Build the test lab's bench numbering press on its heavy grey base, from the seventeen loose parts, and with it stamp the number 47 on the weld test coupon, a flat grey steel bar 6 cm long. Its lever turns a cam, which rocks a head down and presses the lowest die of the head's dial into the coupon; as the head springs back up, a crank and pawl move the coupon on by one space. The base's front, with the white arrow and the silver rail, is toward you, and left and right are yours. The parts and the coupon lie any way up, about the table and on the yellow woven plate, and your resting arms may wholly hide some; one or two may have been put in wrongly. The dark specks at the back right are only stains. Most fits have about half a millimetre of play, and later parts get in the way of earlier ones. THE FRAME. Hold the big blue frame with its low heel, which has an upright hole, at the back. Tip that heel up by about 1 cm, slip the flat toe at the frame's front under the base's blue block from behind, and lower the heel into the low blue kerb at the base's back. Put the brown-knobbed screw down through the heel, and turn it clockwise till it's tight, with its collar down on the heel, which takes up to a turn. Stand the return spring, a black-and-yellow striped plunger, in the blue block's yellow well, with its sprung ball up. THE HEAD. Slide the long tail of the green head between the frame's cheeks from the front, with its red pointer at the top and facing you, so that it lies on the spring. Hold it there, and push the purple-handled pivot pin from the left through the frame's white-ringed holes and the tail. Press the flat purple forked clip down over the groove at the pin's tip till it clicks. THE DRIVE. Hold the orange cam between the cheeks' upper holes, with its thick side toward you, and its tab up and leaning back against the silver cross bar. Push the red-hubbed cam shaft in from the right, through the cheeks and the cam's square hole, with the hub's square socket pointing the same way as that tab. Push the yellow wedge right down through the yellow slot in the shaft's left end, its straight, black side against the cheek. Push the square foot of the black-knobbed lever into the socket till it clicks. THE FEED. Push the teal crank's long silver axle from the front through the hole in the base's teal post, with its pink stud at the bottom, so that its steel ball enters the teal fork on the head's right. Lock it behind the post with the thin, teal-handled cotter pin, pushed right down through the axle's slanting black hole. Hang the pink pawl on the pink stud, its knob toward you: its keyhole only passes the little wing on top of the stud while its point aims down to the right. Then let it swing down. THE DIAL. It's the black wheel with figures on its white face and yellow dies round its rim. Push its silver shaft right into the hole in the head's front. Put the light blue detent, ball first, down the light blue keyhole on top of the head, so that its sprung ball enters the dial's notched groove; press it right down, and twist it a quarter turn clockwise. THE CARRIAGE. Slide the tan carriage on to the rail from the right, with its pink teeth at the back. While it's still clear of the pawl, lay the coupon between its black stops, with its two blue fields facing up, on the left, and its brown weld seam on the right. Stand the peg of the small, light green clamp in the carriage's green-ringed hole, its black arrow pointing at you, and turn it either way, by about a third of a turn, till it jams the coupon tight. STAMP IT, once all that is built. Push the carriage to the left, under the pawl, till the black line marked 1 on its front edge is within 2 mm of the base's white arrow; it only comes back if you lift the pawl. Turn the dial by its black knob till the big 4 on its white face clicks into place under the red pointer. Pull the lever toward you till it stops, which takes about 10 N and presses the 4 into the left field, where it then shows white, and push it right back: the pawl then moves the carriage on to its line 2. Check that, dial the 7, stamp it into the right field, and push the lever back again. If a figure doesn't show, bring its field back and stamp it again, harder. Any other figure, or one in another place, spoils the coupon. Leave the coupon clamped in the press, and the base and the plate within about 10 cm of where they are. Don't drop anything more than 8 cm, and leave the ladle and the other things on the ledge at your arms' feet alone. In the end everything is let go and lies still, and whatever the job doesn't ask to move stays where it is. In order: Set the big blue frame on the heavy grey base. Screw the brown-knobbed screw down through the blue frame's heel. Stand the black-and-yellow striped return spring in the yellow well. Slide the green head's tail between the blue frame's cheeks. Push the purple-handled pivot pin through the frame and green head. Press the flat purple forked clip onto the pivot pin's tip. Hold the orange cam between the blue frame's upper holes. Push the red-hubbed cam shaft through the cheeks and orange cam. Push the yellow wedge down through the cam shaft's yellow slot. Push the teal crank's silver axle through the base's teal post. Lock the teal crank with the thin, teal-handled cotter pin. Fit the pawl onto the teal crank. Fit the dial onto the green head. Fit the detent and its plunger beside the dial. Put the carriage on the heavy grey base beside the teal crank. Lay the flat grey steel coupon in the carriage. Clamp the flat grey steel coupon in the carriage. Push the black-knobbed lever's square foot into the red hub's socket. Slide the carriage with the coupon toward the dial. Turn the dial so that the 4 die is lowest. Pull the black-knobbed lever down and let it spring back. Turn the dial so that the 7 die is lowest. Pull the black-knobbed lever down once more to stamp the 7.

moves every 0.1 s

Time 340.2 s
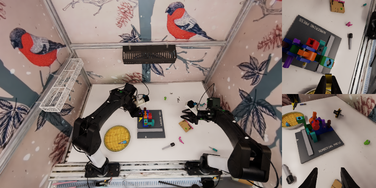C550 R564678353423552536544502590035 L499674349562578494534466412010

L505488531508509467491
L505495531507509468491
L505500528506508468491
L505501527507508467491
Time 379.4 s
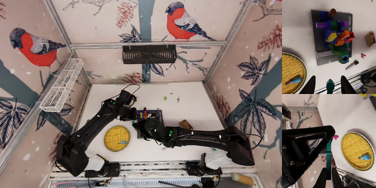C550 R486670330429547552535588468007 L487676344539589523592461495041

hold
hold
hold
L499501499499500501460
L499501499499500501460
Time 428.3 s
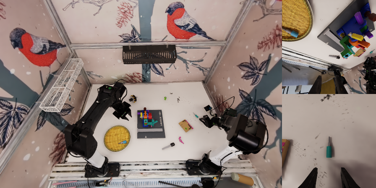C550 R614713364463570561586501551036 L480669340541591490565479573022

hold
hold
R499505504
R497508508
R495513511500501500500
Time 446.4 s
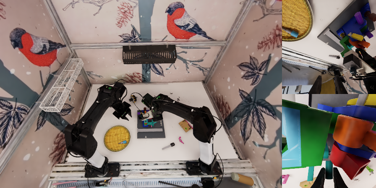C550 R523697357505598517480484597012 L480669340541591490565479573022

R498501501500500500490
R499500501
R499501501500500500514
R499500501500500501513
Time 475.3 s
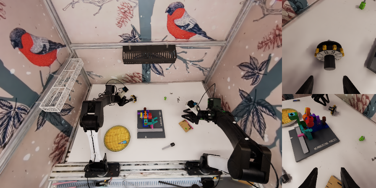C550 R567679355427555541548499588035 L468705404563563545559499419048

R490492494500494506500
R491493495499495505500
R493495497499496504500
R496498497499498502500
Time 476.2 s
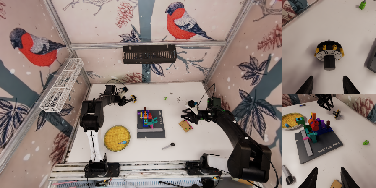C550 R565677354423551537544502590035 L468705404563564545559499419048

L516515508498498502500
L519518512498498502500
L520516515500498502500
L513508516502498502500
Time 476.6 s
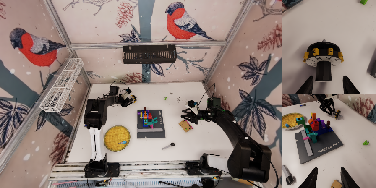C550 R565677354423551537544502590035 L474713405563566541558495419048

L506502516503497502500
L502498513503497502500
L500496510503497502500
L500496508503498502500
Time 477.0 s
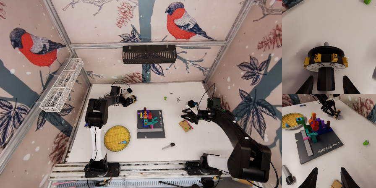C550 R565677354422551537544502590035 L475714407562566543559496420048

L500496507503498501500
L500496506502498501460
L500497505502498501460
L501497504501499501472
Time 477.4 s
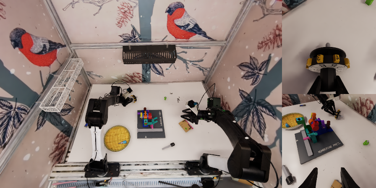C550 R565677354422551537544502590035 L475714408562565544560497420024

L501498503501499501477
L500498503501500501477
L500498502501500500477
L499489501
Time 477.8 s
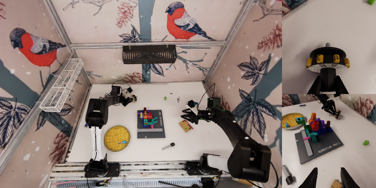C550 R565677354422551537544502590035 L475713409561566545561498421024

L499480499
L498472499
L498465498
L498466499
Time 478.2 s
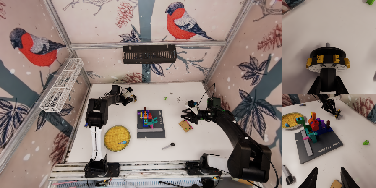C550 R565677354423551537544502590035 L475713409560567543561496421024

L499467499503501499490
L499470500504501499490
L500473500504501499490
L500473500504501499490
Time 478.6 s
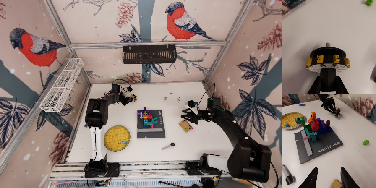C550 R565677354423551537544502590035 L475711408560568542561495421024

L500473500505501499490
L500475501505501499490
L501482501504501499490
L501494500
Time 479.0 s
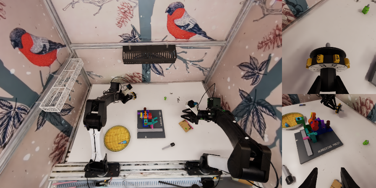C550 R565677354423551537544501590035 L475704409561565545561499421024

L501503499
L501505498
L501505499
L501504499
L501504499
L500504499
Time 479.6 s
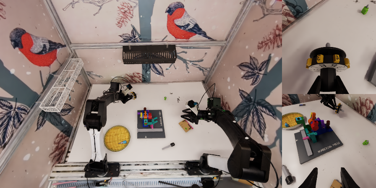C550 R565677354423551537544501590035 L475703409561565545560499420024

L500504499
L500505499
L499505500
L499505500
L499505500
L499505500
L499504500
L499504500
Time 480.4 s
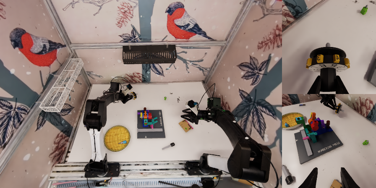C550 R565677354423551538544501590035 L475703408561565545560499420024

L499504500
L500503500
hold
hold
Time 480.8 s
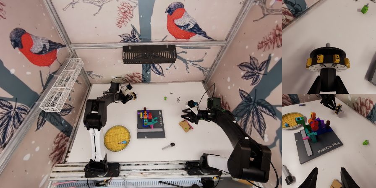C550 R565677354423551538544501590035 L475704408561565544560498420024

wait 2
L501494502495497502490
L502488504489494504490
L501482501484490507490
L498482495480487509490
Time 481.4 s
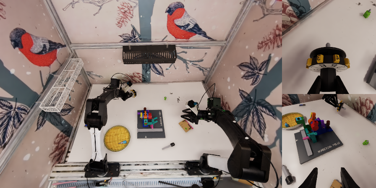C550 R565677354423551538544501590035 L475700412559568544562496422024

L495489477476484512490
L491495465474482514490
L486498454475480516490
L482490449480480517490
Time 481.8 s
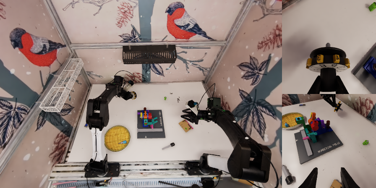C550 R565677354423551538544501590035 L475699404545583533574486434024

L483479457488483515490
L482474456493484515490
L482478454495484515490
L481485447494483516490
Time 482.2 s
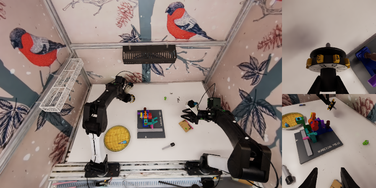C550 R565677354423551538544501590035 L473693392531590530583490445024

L484489460495487513490
L484488462498487513490
L483489460501486513490
L481491450501485515490
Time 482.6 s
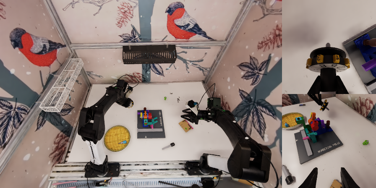C550 R565677354423551538544501590035 L471692379519594528588496453024

L485487463503487512490
L486486466506487512490
L485491463506486513490
L484495453507485515490
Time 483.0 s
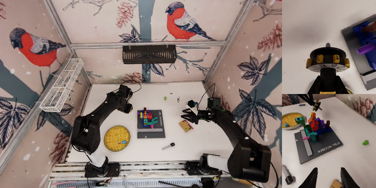C550 R565677354423551538544501590035 L470691367509594532591505459024

L486492465507488512490
L487492468510487511490
L488494467512486511490
L489498458513485513490
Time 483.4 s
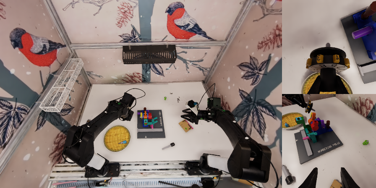C550 R565677354423551538544501590035 L471690357501593537593512465024

L490495469512487510490
L492495474514486509490
L493498473516484509490
L496501468518485510490
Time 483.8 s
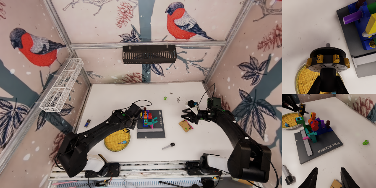C550 R565677354423551538544501590035 L476692343494589545593521471024

L502501469520486508490
L502501475522485507490
L500499481522486506490
L503502486522486505490
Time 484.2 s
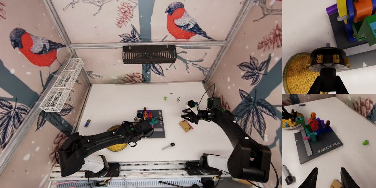C550 R565677354423551538544501590035 L485694332492583556594525477024

L506506489523487506490
L509508489523488506490
L514506492524491504490
L514500499524492501490
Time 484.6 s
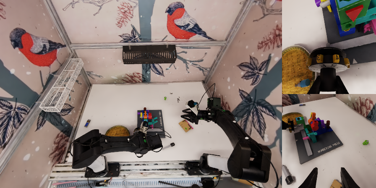C550 R565677354423551538544501590035 L493701325486576564594531485024

L515493504523493499490
L513490507522494499490
L509489507520496500490
L502488508518497502490
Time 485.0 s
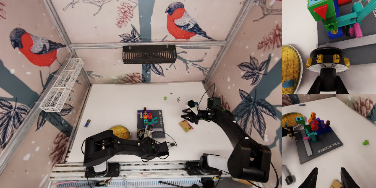C550 R565677354423551538544501590035 L500704323487570571596527491024

L499487510516498503490
L499487512515498503490
L499488512515499504490
L499489512514499505490
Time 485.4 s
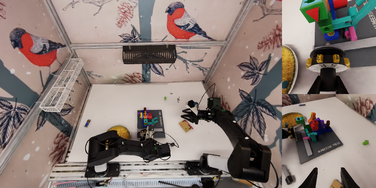C550 R565677354423551538544501590035 L503705324487567573597525494024

L498488512514500505490
L499488512514500505490
L497487511514500505490
L495487510513500506490
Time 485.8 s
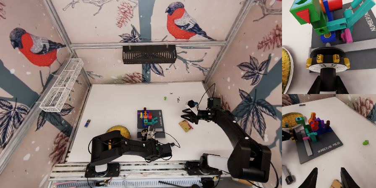C550 R565677354423551537544501590035 L505706325488566574597524494024

L492486509512500506490
L491485508512500506490
L490485508512500507490
L490485508512500507490
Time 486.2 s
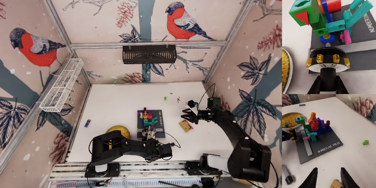C550 R565677354423551537544501590035 L506705326488564576597524495024

L490486507511500507490
L491488507509499505490
L494491506507499504490
L496493505506500503490
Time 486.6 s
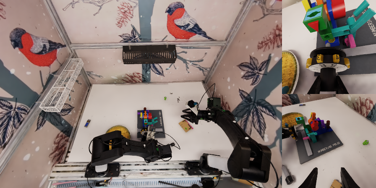C550 R565677354423551537544501590035 L504703327485560579596528496024

L498495503504500501490
L499497502
hold
hold
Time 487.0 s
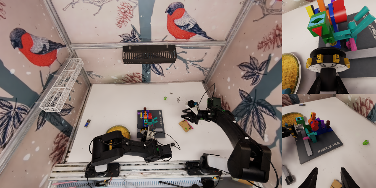C550 R565677354423551537544501590035 L503702328485556581595530497024

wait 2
L501501501
L502501503499502499490
L502501503
L501501502
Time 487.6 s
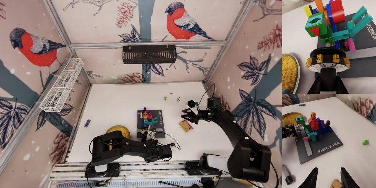C550 R565677354423551537544501590035 L504702328486556582595530497024

hold
hold
L499499501
L499499501
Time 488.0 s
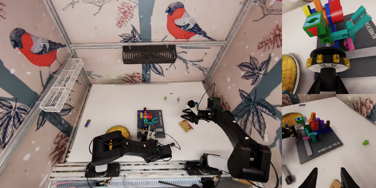C550 R565677354423551537544501590035 L504702328486556582595530495024

L499498501
L500498501
hold
hold
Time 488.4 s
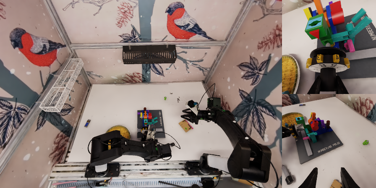C550 R565677354423551537544501590035 L504701328487556582596529495024

hold
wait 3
L500501501499500500507
L500501503
L500502506
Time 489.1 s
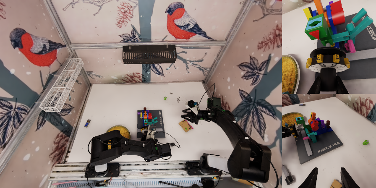C550 R565677354423551537544501590035 L504702329486556582595529496024

L501502508500500500500
L501501506
L501503506
L500504508
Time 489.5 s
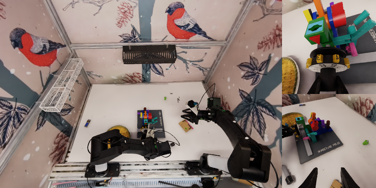C550 R565677354423551537544501590035 L504702331486556582596529496024

L501503506
L500503506
L500503507
L500503506
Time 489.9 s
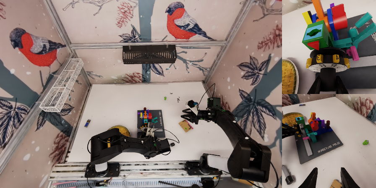C550 R565677354423551537544501590035 L504702334486556582596529496024

L500502506
L501502507
L501502506
L501502506
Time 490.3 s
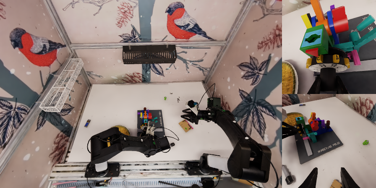C550 R565677354423551537544501590035 L504702336486556582595530496024

L502503507
L502503506
L502502504
L502502502
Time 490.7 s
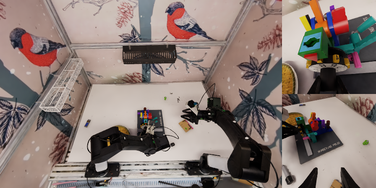C550 R565677354423551537544501590035 L504702337486556581595530495024

L502502502
L502502502
L502502502
L502502502
L500500500
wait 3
L500500500500500500514
L500500500500500500511
L500500500500500500506
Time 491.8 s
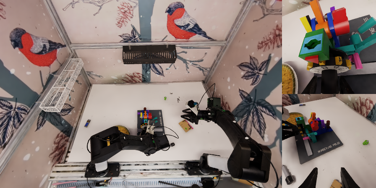C550 R565677354423551537544501590035 L503702337486556582595530496036

hold
hold
hold
L501496492
L502492486
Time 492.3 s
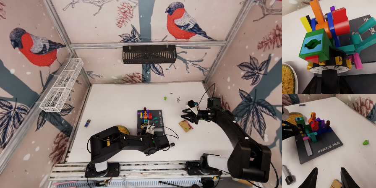C550 R565677354423551537544501590035 L503702337486556581595530495035

L502488482
L504483480
L502475487496503500494
L498469493492507502494
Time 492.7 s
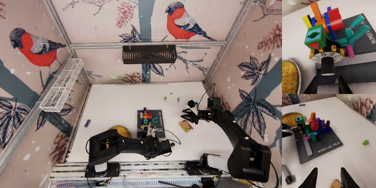C550 R565677354423551537544501590035 L505698331489558581595531492031

L494465497487512505500
L493466498484515507500
L492472497482518509500
L492477494480520511500
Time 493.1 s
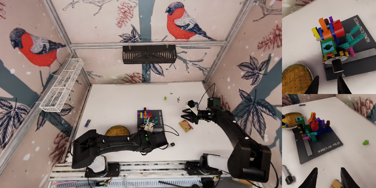C550 R565677354423551537544501590035 L501686331496567574592531477030

L491481492479522511500
L492482492479522511500
L490485491479523510500
L490487490479523510500
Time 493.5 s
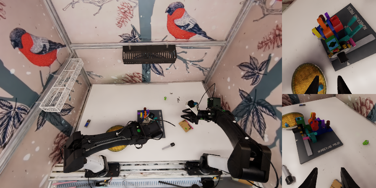C550 R565677354423551537544501590035 L497680331501580561583533455030

L489490489479523509500
L489491489479524508500
L488494489479524508500
L488495489479524507500
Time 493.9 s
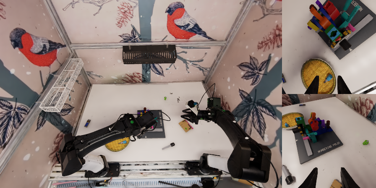C550 R565677354423551537544501590035 L491678330503590544570530435030

L489498488479524506500
L489499488479524506500
L489503488478523506500
L490505488478523506500
